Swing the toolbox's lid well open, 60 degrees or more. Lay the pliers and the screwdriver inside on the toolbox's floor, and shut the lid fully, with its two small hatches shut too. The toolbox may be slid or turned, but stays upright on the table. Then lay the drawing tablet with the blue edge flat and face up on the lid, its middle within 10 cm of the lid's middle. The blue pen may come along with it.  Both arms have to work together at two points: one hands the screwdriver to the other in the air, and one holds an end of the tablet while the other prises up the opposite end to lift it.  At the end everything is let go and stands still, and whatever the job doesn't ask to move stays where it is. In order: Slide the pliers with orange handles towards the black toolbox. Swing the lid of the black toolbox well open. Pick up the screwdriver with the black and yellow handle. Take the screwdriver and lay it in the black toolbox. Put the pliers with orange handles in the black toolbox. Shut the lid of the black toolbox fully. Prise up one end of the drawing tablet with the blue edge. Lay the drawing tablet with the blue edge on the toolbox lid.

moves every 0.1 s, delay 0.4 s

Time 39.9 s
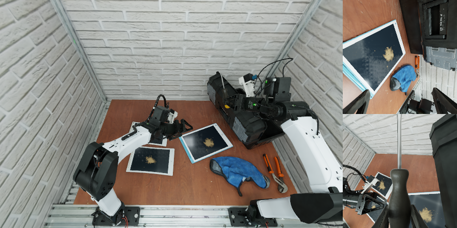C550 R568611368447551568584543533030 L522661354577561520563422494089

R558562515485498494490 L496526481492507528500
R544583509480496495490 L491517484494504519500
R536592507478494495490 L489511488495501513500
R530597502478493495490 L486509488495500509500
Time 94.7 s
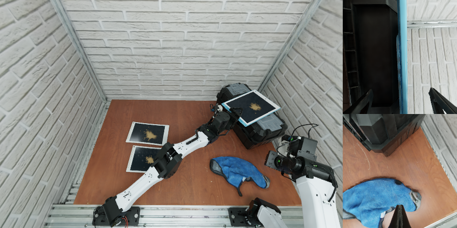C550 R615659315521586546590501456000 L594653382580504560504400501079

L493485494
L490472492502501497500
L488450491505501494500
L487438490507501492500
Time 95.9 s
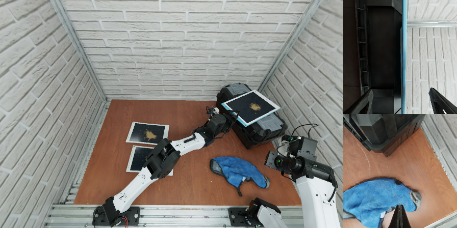C550 R615659315521586546590501456000 L587654375580507559505400505080

L482471488504500496500
L489475494504500496500
L495477497504500496500
L495479498503500497500
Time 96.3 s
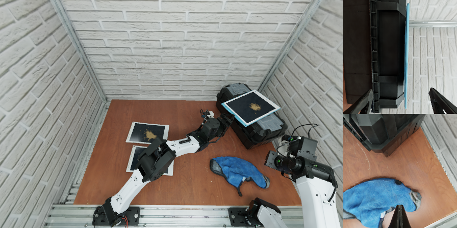C550 R615659315521586546590501456000 L578653369580508560506400505080

L495480498503500497500
L496480498503500498500
L496481498503500498500
L498484499502500498500
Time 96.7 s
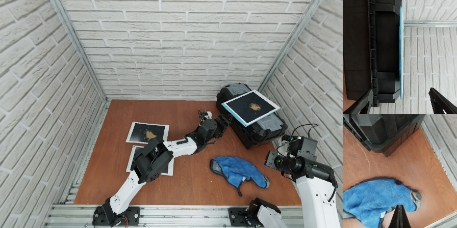C550 R615659315521586546590501456000 L576652368580506560504400504080

L499492499
hold
L500505500
L500505500
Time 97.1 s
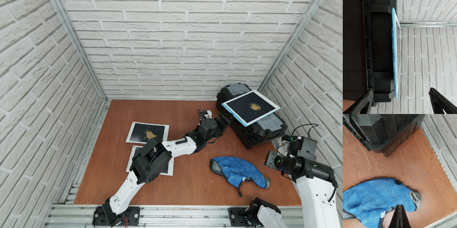C550 R615659315521586546590501456000 L575646367580503560502400502080

L500505500
L500504500
L500504500
L500504500
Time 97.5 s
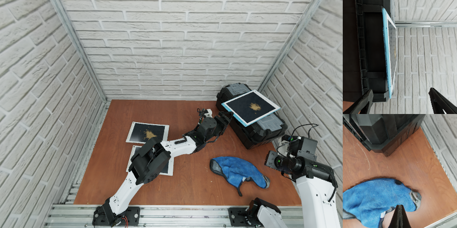C550 R615659315521586546590501456000 L575645367580502560501400502080

L501503500
L501503501
L501503500
L501502500
L501503500
L501502501
L501502500
L500502500
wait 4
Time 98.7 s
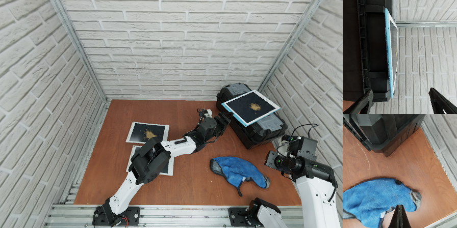C550 R615659315521586546590501456000 L575646367580503560502400502080

hold
hold
hold
hold
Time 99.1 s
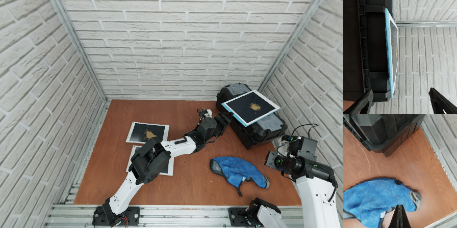C550 R615659315521586546590501456000 L575646367580503560502400502080

done
